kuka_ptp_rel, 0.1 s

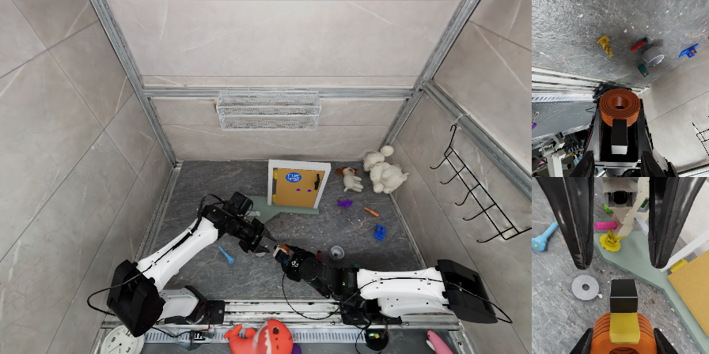R joints 78 67 26 10 33 -12, 163 -7 150, 70 58 -42, 72 -53 46, 44. L joints -34 75 59 -49 44 -86, 171 47 197, -14 -75 -65, 72 -53 45, 34. Camera -120 63 901, 64 0 -77, 0 -100 0

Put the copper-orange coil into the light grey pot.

R: PTP_REL {A1 -0.02, A2 0.04, A3 0.02, A4 0.06, A5 0.09, A6 -0.11}
R: GRIP(0.0)
L: PTP_REL {A1 -0.65, A2 0.08, A3 -0.48, A4 1.09, A5 -0.29, A6 -0.77}
L: GRIP(33.5)
